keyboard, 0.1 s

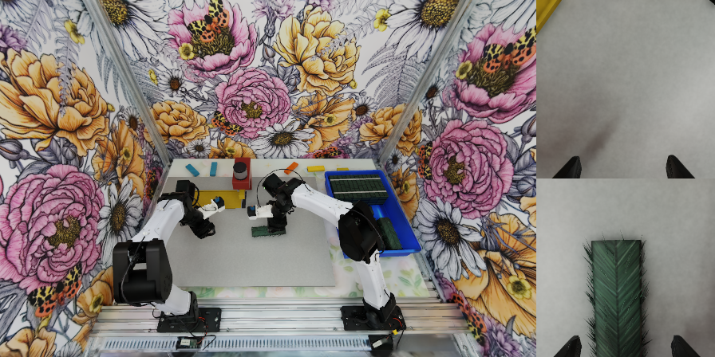R 11 811 454, -33 94 -2, -7 -1 100, 62. L -228 790 425, 27 95 17, 63 -4 -78, 61. Camera 885, 0 76 65, 100 0 0

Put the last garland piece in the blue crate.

R> s1 L> r1 w1
